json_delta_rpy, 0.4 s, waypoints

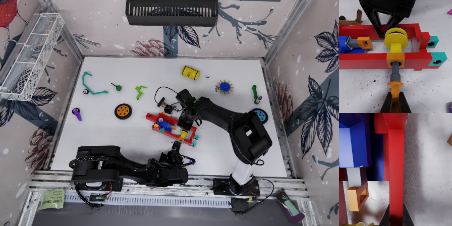R 286 -62 33, 10 25 -96, 92 -38 0, 12. L 149 -37 34, 81 -31 -51, -37 -93 -4, 10. Camera -100 -22 908, 45 3 -89, 4 -100 -1

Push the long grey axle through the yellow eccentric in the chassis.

{"right": {"position": {"x": -4.9, "y": -4.4, "z": -12.1}, "rotation": {"roll": -1.5, "pitch": 1.5, "yaw": 0.0}, "grip": 0.00}, "left": {"position": {"x": 28.3, "y": -11.0, "z": 6.3}, "rotation": {"roll": -1.3, "pitch": -1.2, "yaw": 1.5}, "grip": 0.00}}
